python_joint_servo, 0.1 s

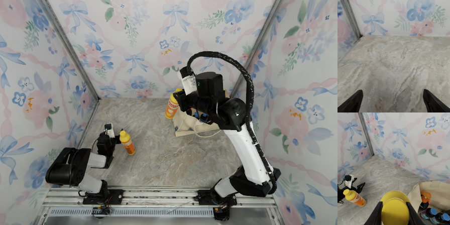R joints 39 86 127 -64 5 2, 299 -84 491, 76 51 -41, 55 -83 0, 31. L joints -2 88 13 59 -8 -1, 362 311 93, 95 10 -29, 10 -99 -2, 92. Camera -126 -41 889, 63 0 -78, 0 -100 1
right.servo_j([0.683, 1.507, 2.217, -1.125, 0.083, 0.038])
right.gripper.move(0.031)
left.servo_j([-0.035, 1.535, 0.225, 1.030, -0.146, -0.010])
left.gripper.move(0.092)

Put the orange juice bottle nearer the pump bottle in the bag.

right.servo_j([0.561, 1.508, 2.255, -1.046, 0.086, 0.014])
right.gripper.move(0.000)
